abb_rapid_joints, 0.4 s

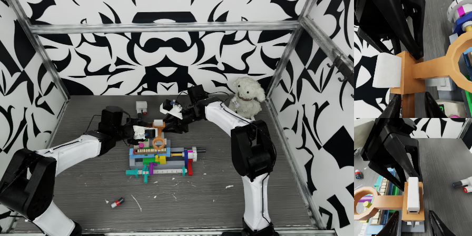R joints 21 119 96 -37 -54 -54, 407 -5 168, -2 86 -51, 100 2 0, 41. L joints -21 95 57 7 28 71, 397 61 161, 50 -71 -49, -70 0 -71, 30. Camera -130 -47 861, 64 -1 -77, -1 -100 0
T_ROB_R: MoveAbsJ [20.9,119.5,96.1,-36.7,-54.2,-54.0], vmax, fine, tool0;
T_ROB_R: g_MoveTo 40.5;
T_ROB_L: MoveAbsJ [-20.7,95.1,56.5,7.0,27.9,71.5], vmax, fine, tool0;
T_ROB_L: g_MoveTo 29.6;

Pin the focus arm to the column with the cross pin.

T_ROB_R: MoveAbsJ [20.8,120.0,96.9,-37.9,-53.8,-54.8], vmax, fine, tool0;
T_ROB_R: g_MoveTo 40.7;
T_ROB_L: MoveAbsJ [-20.5,94.6,56.4,7.4,27.5,71.2], vmax, fine, tool0;
T_ROB_L: g_MoveTo 30.3;
